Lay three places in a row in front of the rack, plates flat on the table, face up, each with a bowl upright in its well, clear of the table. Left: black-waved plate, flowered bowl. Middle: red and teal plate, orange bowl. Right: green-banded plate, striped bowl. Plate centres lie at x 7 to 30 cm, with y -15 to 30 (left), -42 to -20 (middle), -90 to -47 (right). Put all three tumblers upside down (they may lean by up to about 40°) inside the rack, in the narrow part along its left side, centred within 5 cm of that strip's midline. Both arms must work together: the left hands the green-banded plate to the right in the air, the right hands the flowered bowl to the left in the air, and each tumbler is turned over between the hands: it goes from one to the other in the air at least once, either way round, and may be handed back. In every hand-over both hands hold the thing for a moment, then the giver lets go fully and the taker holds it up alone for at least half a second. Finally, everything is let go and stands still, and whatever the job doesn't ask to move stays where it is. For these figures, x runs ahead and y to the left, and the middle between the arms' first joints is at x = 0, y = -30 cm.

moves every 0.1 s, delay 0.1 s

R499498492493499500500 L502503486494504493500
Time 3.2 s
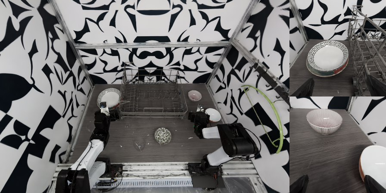C551 R605706378536544582593483468087 L439676369493526596600497508087

R498496484485498501500 L504507471489508485500
R495481480485497504500 L507489468491509475500
R494469480487496507500 L512474473494509468500
R494476469484496510500 L522471482493510462500
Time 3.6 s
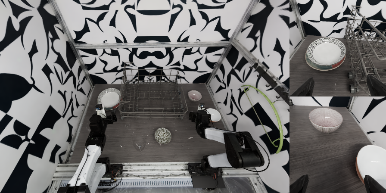C551 R604700375533549580594483472087 L437673362500529596599485505087

R495487458480495513500 L527473487492511459500
R498496448477498515500 L530478487489511458500
R501497442477502516500 L531479487488510457500
R494496442478506516500 L533474487487509457500
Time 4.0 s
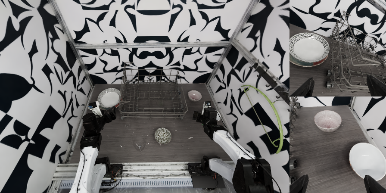C551 R604689366525560576596491475087 L443663359519530593587450498087

R487494442478509516500 L534471486486508457500
R470495448478508514491 L538465484484509459500
R456496452478506513491 L542460483483511460500
R448500457478506510485 L544457481482514461500
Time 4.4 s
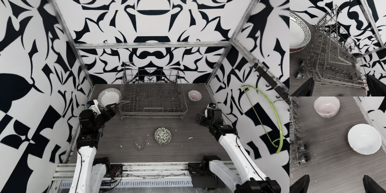C551 R598684353518574565596501472081 L452654356537528588561421500087

R450503459478508507490 L541457481481515461500
R448506462477510504485 L535459482479515462500
R446507463477510502490 L533458482479516462500
R442505465478510501484 L529457483481515465500
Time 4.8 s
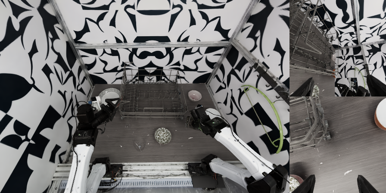C551 R575684344507587549597505476062 L462640352558523578529405506087

R440503465479509501489 L525457483482515467500
R437500465481509501486 L520464486486513475500
R435501464481508501491 L516469489490511481500
R436503462481507501495 L510479492495507488500
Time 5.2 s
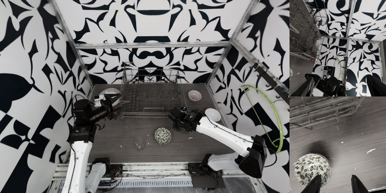C551 R550686336505595531597504475043 L469630349572515568502402520087

R437503462481506501500 L507485494498505493500
R438503462482505501500 L505488495500503496500
R438503463483504500500 L504490496501502498500
R440503464485503500500 L503490496502502498500
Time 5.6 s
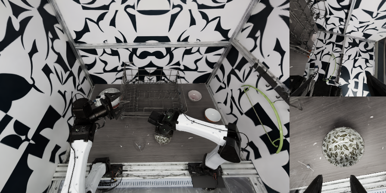C551 R524687327499599516596505474041 L470628348575513564495403525087

R442503466487502499500 L503490496502502499500
R456503472489501499500 L502491497
R468502477492500498500 L502493498
R490502484494501496500 L501497499
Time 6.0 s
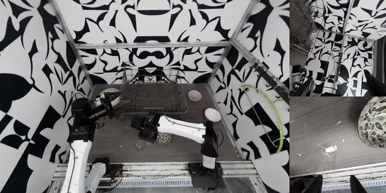C551 R502688319493600506596509474041 L471626348576511564495403524087

R501501489496501494500
R509502492497501493500
R510502493497500493500
R510503493497500493500
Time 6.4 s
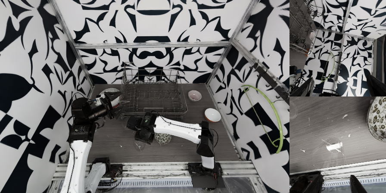C551 R498688317491600504596509474041 L471625347577511563495403523087

R510503493498500494500
R509503494498500495500
R507502496499500496500
R505501498499500497500
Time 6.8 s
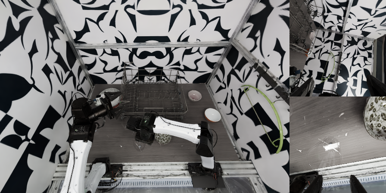C551 R500688316495600502596505473041 L471625347577511563495403523087

R503501499
hold
hold
hold
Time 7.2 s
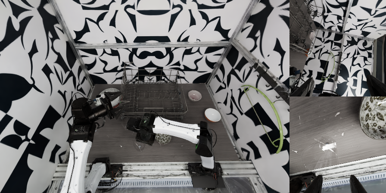C551 R501689315498600501596503473041 L471625347577511563495403523087

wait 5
R494513501501500503500
R489527500502500505500
R491535500502500504500
R492534500501500504500
R495528501501500503500
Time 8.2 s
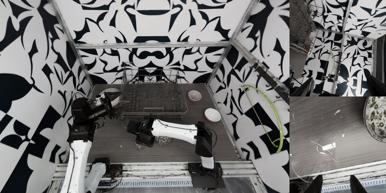C551 R500697314498600501596503474041 L471625347577511563495403523087

R500528501500500501500
R501520500
R500513501
R499507501500500501490
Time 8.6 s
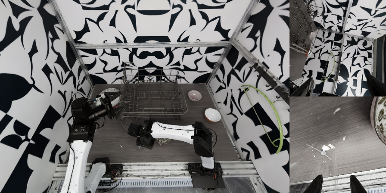C551 R500703314497600502596503474041 L471625347577511563495403523087

R500507501500501500490
R502507500500500499482
R502507500500500499487
R503507500500500499485
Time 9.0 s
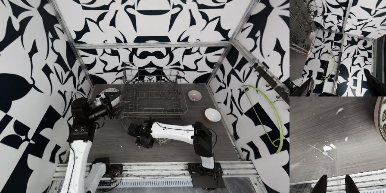C551 R500703314496600502596505474022 L471625347577511563495403523087

R502505500500500499491
R501503501500500500493
hold
R500501501500500500492
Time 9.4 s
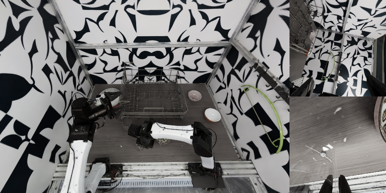C551 R500705314496600502596504474007 L471625347577511563495403523087

R500501501500500500494
R507501498499500497495
R513501496498500494495
R512487496498500494495
R511473497498500495495
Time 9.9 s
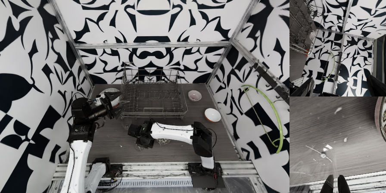C551 R500705314497600502596504474006 L471625347577511563495403523087

R505462499499500498495
R494455503501500503495
R495466502501500503495
R500478500
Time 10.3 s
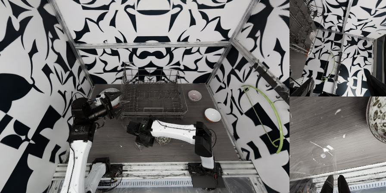C551 R500696315497600502596503474006 L471625347577511563495403523087

R505489499
R505491499
R502491500
R499492501
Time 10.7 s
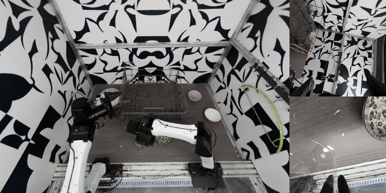C551 R501694314498600501596502474006 L471625347577511563495403523087

R498493501
R498494501
R499495500
R499496500
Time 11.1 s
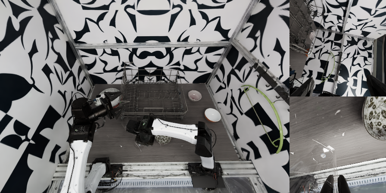C551 R500693314498600501596502473006 L471625347577511563495403523087

R500497500
R500497500
R500497500
hold
hold
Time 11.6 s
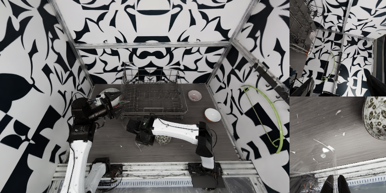C551 R500692314497600501596503474006 L471625347577511563495403523086

hold
R500502500
R500502500
R500502500
R500502500
R500502500
R500502500
R500502500
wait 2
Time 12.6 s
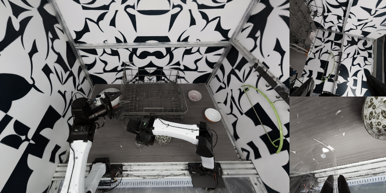C551 R500692314497600501596503474006 L471625347577511563495403523086

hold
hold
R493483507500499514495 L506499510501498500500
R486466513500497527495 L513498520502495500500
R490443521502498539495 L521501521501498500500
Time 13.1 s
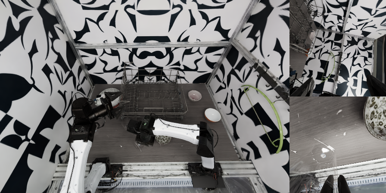C551 R500692314493600501596507474006 L472625348577511563495403523086

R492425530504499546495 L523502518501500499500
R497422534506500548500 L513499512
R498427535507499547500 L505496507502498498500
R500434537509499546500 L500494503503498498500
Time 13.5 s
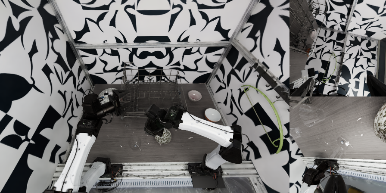C551 R504670324452587507583548471000 L479628353578514561496404526086

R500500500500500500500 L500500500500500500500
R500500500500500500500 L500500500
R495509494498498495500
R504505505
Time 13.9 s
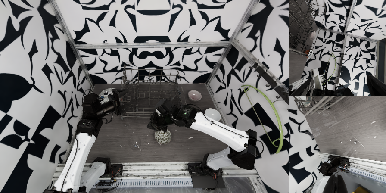C551 R505663327439579510574561472000 L479628354577513562496403526086

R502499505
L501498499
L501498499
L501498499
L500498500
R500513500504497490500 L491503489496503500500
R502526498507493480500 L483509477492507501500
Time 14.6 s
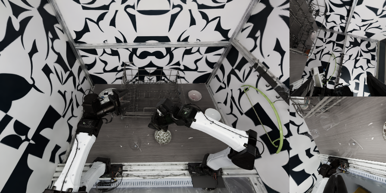C551 R506663328440579511574560470000 L479628354577514562496404526086

R494536495509488472514 L467503473492503500500
R487542492510484468511 L460494471495500499500
R485542490511483466536 L463487475498497498500
R488541489511482466527 L471487479500496498500
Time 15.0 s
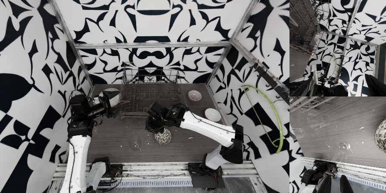C551 R502672326458590511589543483018 L465627350574517565495405531086

R489537487511482469516 L487494484
R489536486511482470500 L498500489498502498500
R489531487509485476500 L504502492498503499500
R489527489507487480500 L503502494
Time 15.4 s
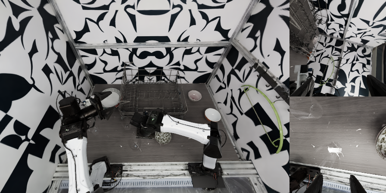C551 R495683321481597514598519504040 L459624346571516568493405530086

R497518495505492486500 L502501496
R502511499504496490500 L502501497
R505507501503498493500 L502501497
R504505500503499495500 L501500498
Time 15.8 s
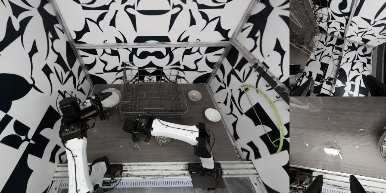C551 R492687319489598516599509512040 L460624345572517567493405531086

R503505500502499495500
R502505500502499495500
R501505499501499496500
R501506499501499497500
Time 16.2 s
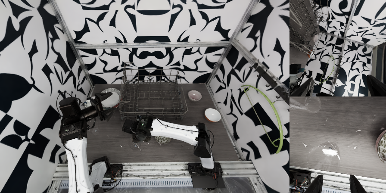C551 R493687320491598517599507512040 L460624345573517566493405531086

R502504499
R501502500
R501502500
R501502499
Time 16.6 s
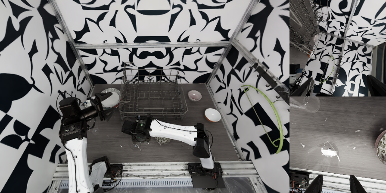C551 R493688319493598518599505513040 L460624345573517567493405531086

R500502500
R501502499
R501502499
R501502499
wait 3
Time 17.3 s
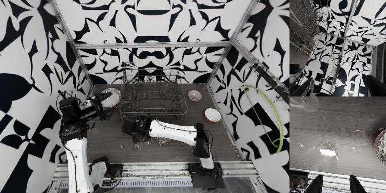C551 R494688319494598518599504513040 L460624345573517567493405531086

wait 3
R495509500500499503500
R492520500501499504500
R493525500501499504500
R492521500501499505500
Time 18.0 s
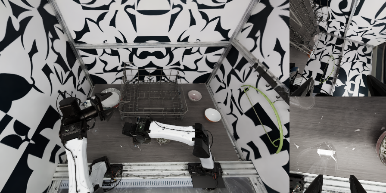C551 R494694319496598518599502514040 L460624345573517567493405531086

R491516502501499505500
R491514503501500505500
R494513503501500504500
R498516502500500501500
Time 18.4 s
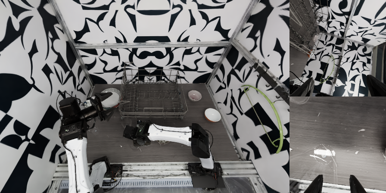C551 R494702319494598518599503514040 L460624345573517567493405531086

R499511502
R497505502
R497503502500500501491
R499503502500500501491
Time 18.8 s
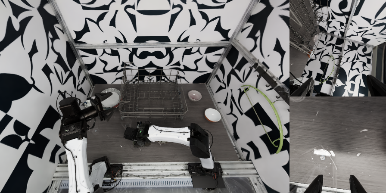C551 R494704319494598518599504514038 L460624345573517567493405531086

R499503502500500500482
R500502501500500500487
R499501502500500500485
R499501502500500500491
